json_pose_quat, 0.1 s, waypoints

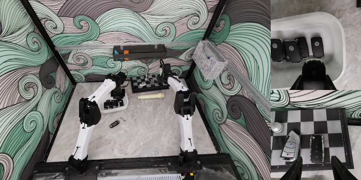R 638 -264 116, 68 5 -73, 7 -100 -1, 47. L 444 95 113, 14 2 -99, 1 -100 -2, 33. Camera -108 -21 856, 65 -1 -76, -4 -100 -2
{"right": {"position": [0.638, -0.264, 0.116], "rotation": [0.016, -0.931, -0.031, -0.364], "gripper": 0.047}, "left": {"position": [0.444, 0.095, 0.113], "rotation": [0.009, -0.998, -0.007, -0.069], "gripper": 0.033}}

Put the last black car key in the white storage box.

{"right": {"position": [0.639, -0.265, 0.117], "rotation": [0.016, -0.931, -0.035, -0.364]}, "left": {"position": [0.460, 0.105, 0.105], "rotation": [0.013, -0.994, -0.060, -0.089], "gripper": 0.023}}
